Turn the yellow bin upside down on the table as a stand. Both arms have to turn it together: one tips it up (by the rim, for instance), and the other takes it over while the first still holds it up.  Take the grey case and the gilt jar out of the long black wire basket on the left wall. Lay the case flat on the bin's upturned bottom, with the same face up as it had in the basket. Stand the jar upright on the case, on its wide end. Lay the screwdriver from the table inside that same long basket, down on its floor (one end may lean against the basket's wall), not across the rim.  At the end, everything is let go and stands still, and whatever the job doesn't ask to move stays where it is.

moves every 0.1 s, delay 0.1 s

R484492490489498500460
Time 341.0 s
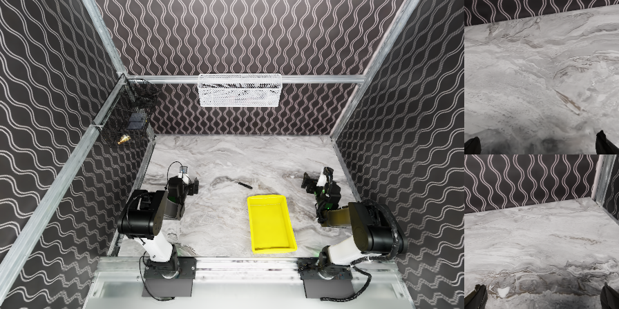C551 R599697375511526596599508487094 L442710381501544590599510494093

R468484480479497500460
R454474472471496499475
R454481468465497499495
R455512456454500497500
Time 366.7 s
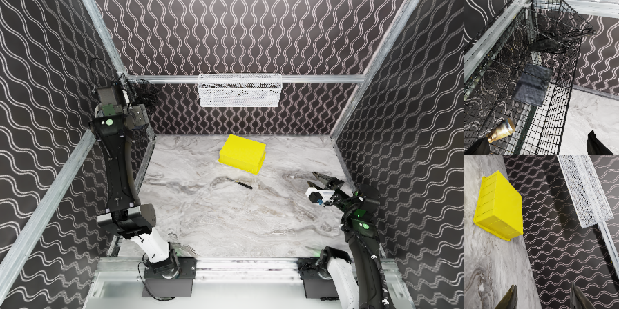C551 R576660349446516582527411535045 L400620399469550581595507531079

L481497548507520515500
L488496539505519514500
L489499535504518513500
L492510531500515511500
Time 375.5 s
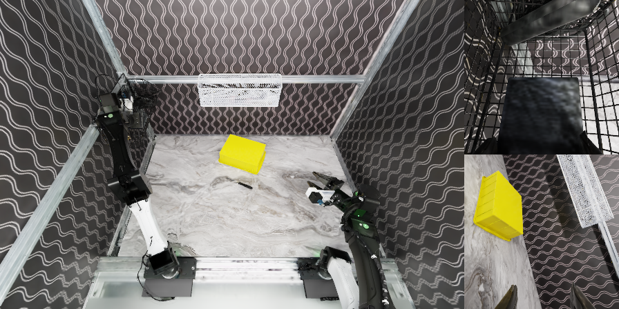C551 R576660349446516582527411535045 L386650424488563576599507509069

L506495501500511511508
L509493501500514512500
L510489502501515513500
L511486502502515513500
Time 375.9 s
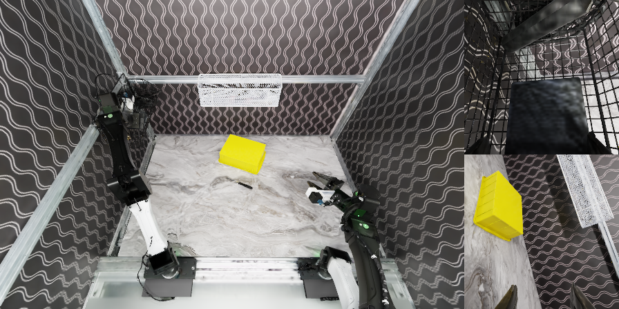C551 R576660349446516582527411535045 L385649425487562577598518502079

L511482501504512509500
L509478500506509506500
L509479499506506503500
L507470503509504502500
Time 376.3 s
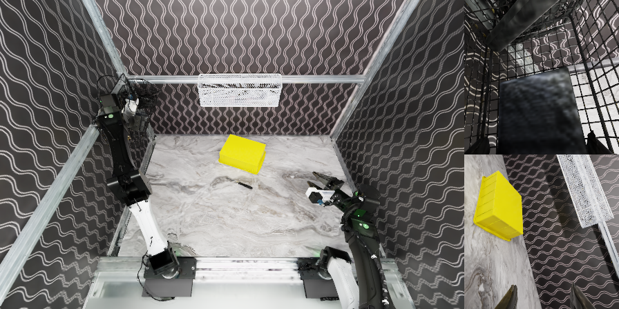C551 R576660349446516582527411535045 L386651424489564576597525493079

L507470503509504502500
L507469503509503502500
L507470505510503501500
L507470505510503501500
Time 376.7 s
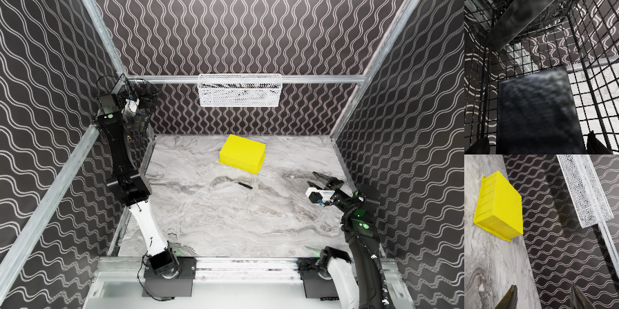C551 R576660349446516582527411535045 L386651423490564576596526491079

L506471504510503501500
L506471504510502501500
L505472504509502501500
L504472504509502502500
L502472503509501502500
L500476503508500502500
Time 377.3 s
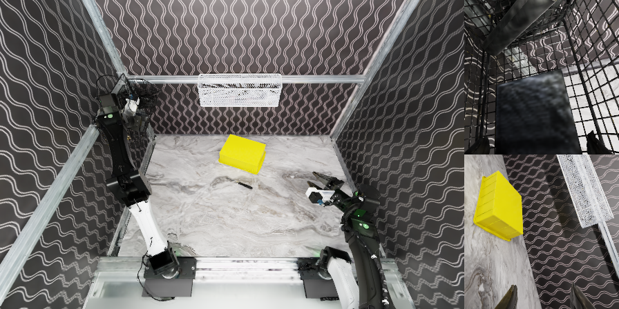C551 R576660349446516582527411535045 L388649424491562578596525490079

L500480502506500502500
L499489501504499501500
L499497501
L499503501
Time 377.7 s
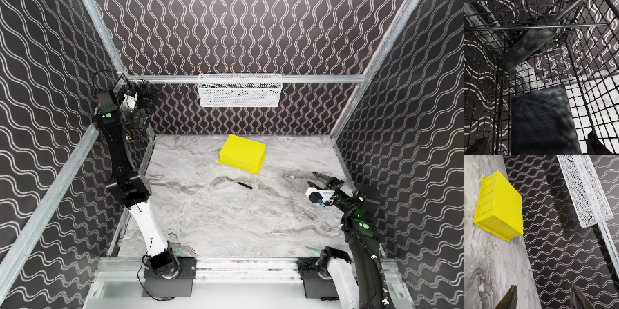C551 R576660349446516582527411535045 L388643424490557582596528492079

L499506500
L499507500
L499507500
L499504500
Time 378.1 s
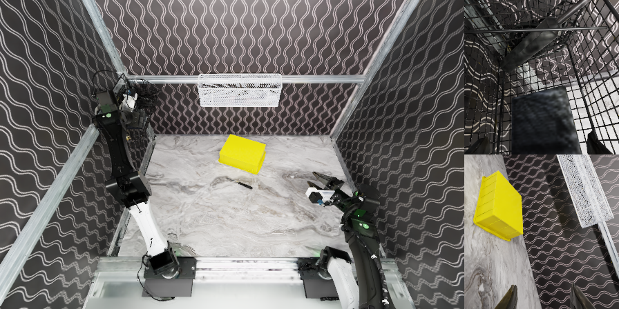C551 R576660349446516582527411535045 L388643424490557582596528492079

L499504499
L499504499
L499504500
hold
hold
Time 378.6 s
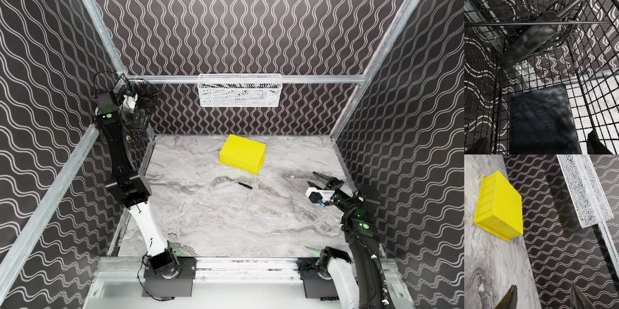C551 R576660349446516582527411535045 L387645424490558581596527492079

hold
L500503501498500500500
L500508502497501500500
L500514504496501500500
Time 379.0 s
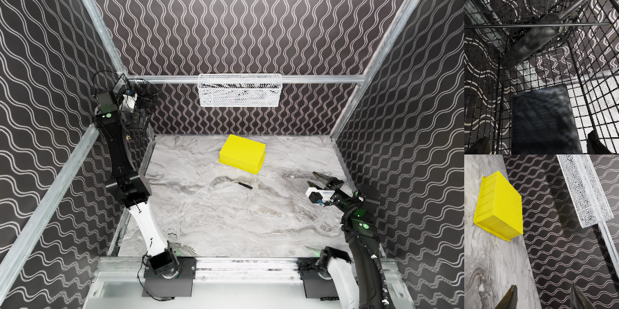C551 R576660349446516582527411535045 L387641424489555582596529493079

L500530506492501499500
L499537506491501498500
L500536506491502498500
L500529504493502499500
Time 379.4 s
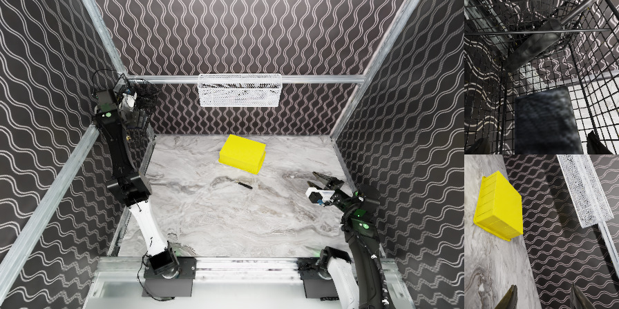C551 R576660349446516582527411535045 L387643424489557581596528493079

L500526504494502499500
L500523504495502499500
L500523504495502499500
L500522504495502499500
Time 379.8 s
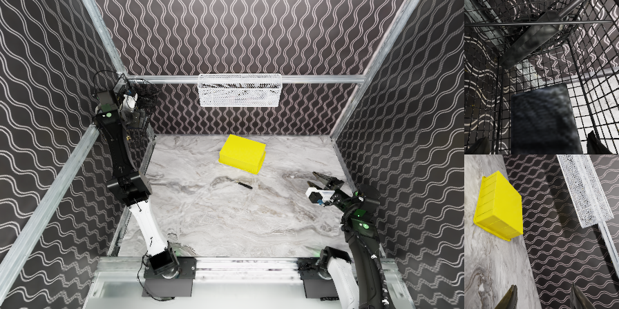C551 R576660349446516582527411535045 L387644424489559580596528492079

L500521504495502499500
L500520504495502499500
L501516503496501499500
L502505501
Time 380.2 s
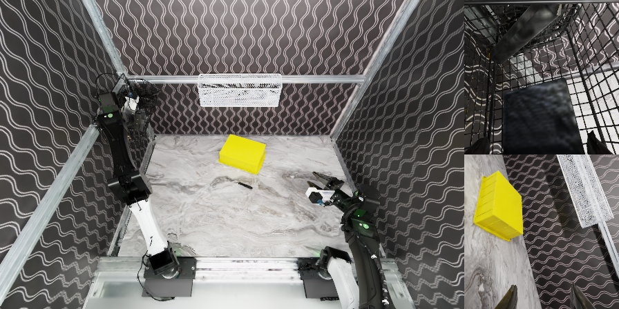C551 R576660349446516582527411535045 L387651425491563577596526490079

L503495499
L502494499
L502494499
L502495499
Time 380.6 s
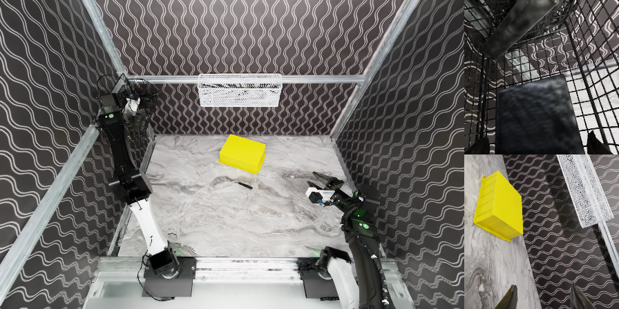C551 R576660349446516582527411535045 L387651425491563577596526490079

hold
hold
L499498500
L499496500
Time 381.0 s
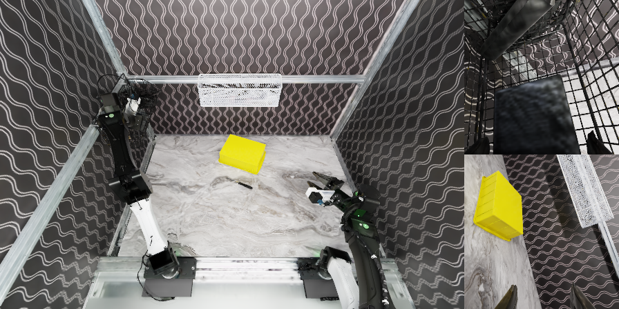C551 R576660349446516582527411535045 L388651425491563577596526489079

L499496500
L499496500
L499496500
L499495500
L500495500
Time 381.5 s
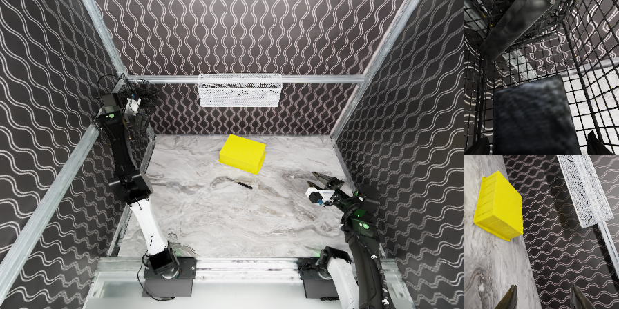C551 R576660349446516582527411535045 L388651425491563577596526489079

L500495500
L498497499501498499500
L496498498501496497500
L495500498501494495500
L496500497500492494500
L496501497500492493500
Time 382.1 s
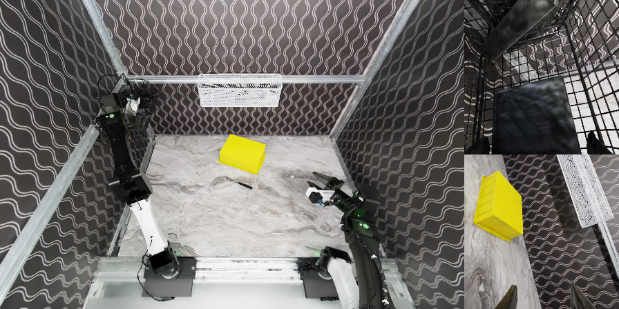C551 R576660349446516582527411535045 L387651426491563577597523492079

L495501496499491493500
L496502496499491492500
L496503496499491491500
L496508496498491491500
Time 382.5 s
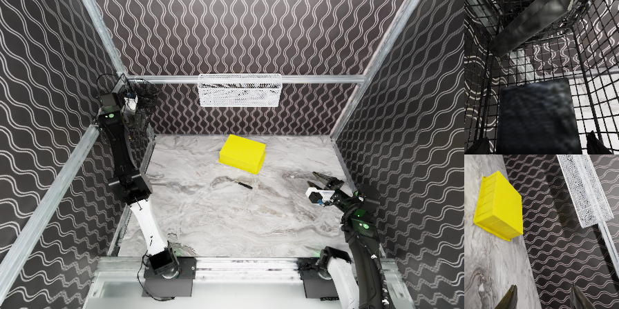C551 R576660349446516582527411535045 L387650425490562578598518498079

L496510496497491490500
L495511496497491490500
L496511496497491490500
L495517497496493492500
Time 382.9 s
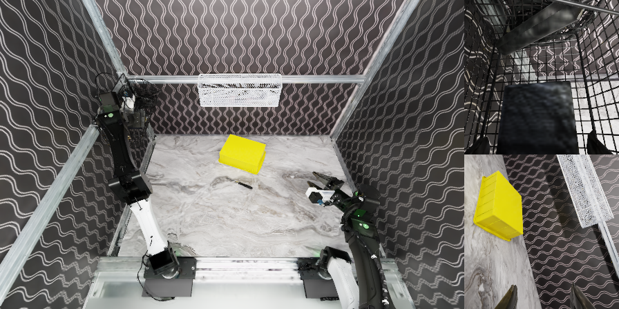C551 R576660349446516582527411535045 L387648425489562578599512504079

L495519497495494494500
L495518498495496496500
L496513498496497497500
L497512498496498498500
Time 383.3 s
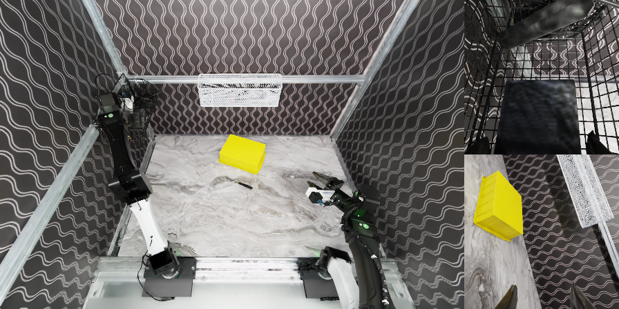C551 R576660349446516582527411535045 L386650425489563577599508508079

L497512499496498498500
L496513500496498498500
L496514500497498498500
L498514499497499498500
